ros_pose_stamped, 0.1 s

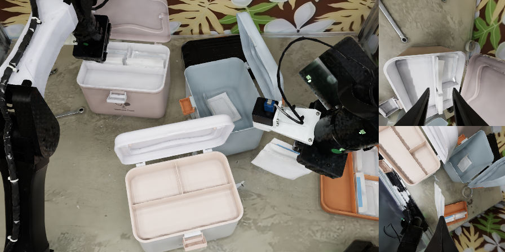R 175 -176 285, 30 18 -94, 89 -39 21, 1. L 515 210 174, 35 -4 -93, 93 -12 36, 42. Camera -98 16 789, 54 -2 -84, -3 -100 0
right_pose: {position: {x: 0.1746, y: -0.1763, z: 0.2855}, orientation: {x: 0.815, y: 0.551, z: 0.177, w: 0.012}}
right_gripper: {position: 0.0006}
left_pose: {position: {x: 0.5150, y: 0.2100, z: 0.1736}, orientation: {x: 0.739, y: 0.649, z: 0.121, w: 0.135}}
left_gripper: {position: 0.0425}

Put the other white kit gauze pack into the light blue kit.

right_pose: {position: {x: 0.2050, y: -0.1827, z: 0.2882}, orientation: {x: 0.867, y: 0.466, z: 0.176, w: -0.004}}
right_gripper: {position: 0.0000}
left_pose: {position: {x: 0.5149, y: 0.2102, z: 0.1738}, orientation: {x: 0.739, y: 0.648, z: 0.121, w: 0.135}}
left_gripper: {position: 0.0423}
